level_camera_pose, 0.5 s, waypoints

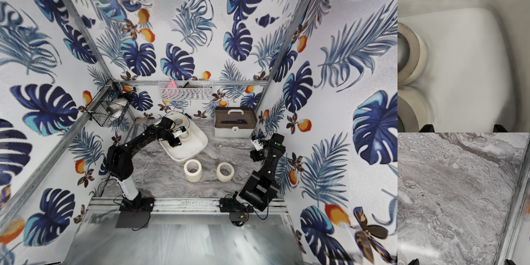R 370 728 413, 0 91 42, 96 -12 27, 64. L -147 744 534, 45 85 27, 47 3 -88, 46. Camera 891, 0 77 64, 100 0 0
R592682353500591542596488527064 L463686384545585527547503412046

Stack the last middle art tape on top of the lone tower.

R592682353500591542596488527065 L448689394547584527552499414047
